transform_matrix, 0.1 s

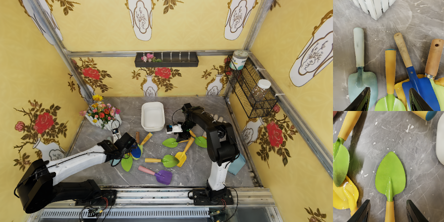R 315 -131 83, -11 48 -87, 98 20 -2, 54. L 250 200 85, 56 22 -80, 35 -94 -1, 54. Camera -126 -79 862, 64 1 -77, 0 -100 -2
right matrix: -0.167 0.980 -0.110 0.315 0.857 0.199 0.476 -0.131 0.488 -0.015 -0.872 0.083; gripper: 0.054
left matrix: 0.752 0.351 0.558 0.250 0.276 -0.936 0.217 0.200 0.599 -0.009 -0.801 0.085; gripper: 0.054

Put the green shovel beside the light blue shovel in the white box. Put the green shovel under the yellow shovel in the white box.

right matrix: -0.168 0.978 -0.123 0.316 0.870 0.206 0.448 -0.134 0.463 -0.031 -0.886 0.082; gripper: 0.043
left matrix: 0.749 0.352 0.561 0.256 0.276 -0.936 0.219 0.201 0.602 -0.009 -0.798 0.084; gripper: 0.045
